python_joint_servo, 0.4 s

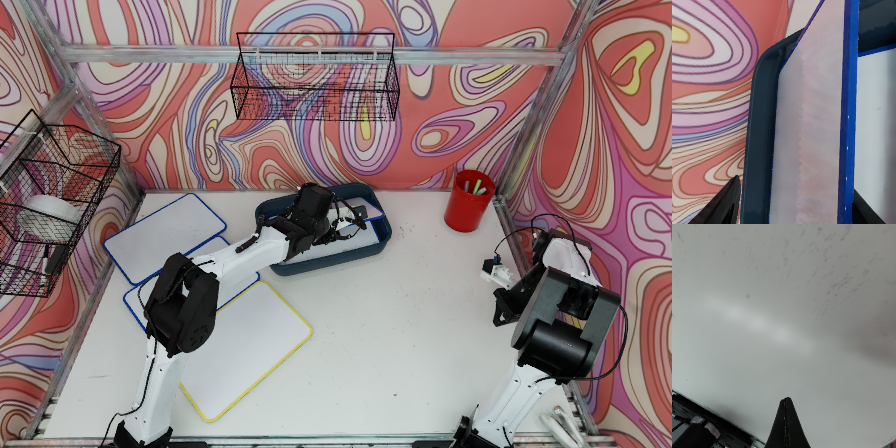R joints -30 107 79 -75 -12 -50, 263 -420 71, -10 29 -95, 29 -90 -31, 0. L joints -38 128 105 -13 -14 52, 520 -38 138, 77 -27 -58, -64 -26 -72, 63. Camera -140 -53 883, 65 0 -76, 0 -100 0
right.servo_j([-0.532, 1.876, 1.375, -1.316, -0.203, -0.879])
right.gripper.move(0.000)
left.servo_j([-0.656, 2.239, 1.829, -0.221, -0.245, 0.916])
left.gripper.move(0.063)

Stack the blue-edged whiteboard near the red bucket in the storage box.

left.servo_j([-0.649, 2.276, 1.913, -0.500, -0.106, 0.832])
left.gripper.move(0.064)
